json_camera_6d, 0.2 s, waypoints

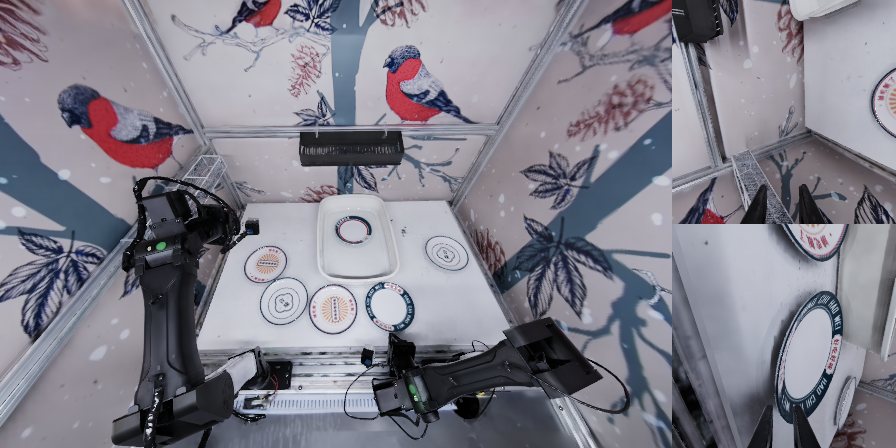R 180 369 657, -6 -16 99, 7 -98 -16, 16. L -293 -22 585, 12 -31 94, -5 95 32, 22. Camera 794, -1 -64 -77
{"right": {"position": [0.180, 0.369, 0.657], "rotation": [-0.996, -0.060, -0.068, 0.070, -0.985, -0.158], "gripper": 0.016}, "left": {"position": [-0.293, -0.022, 0.585], "rotation": [0.992, 0.087, -0.095, -0.052, 0.945, 0.322], "gripper": 0.022}}

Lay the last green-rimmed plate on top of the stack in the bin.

{"right": {"position": [0.199, 0.368, 0.659], "rotation": [-1.000, 0.011, 0.004, -0.012, -0.986, -0.168], "gripper": 0.015}, "left": {"position": [-0.293, -0.022, 0.585], "rotation": [0.992, 0.086, -0.095, -0.052, 0.946, 0.320], "gripper": 0.023}}
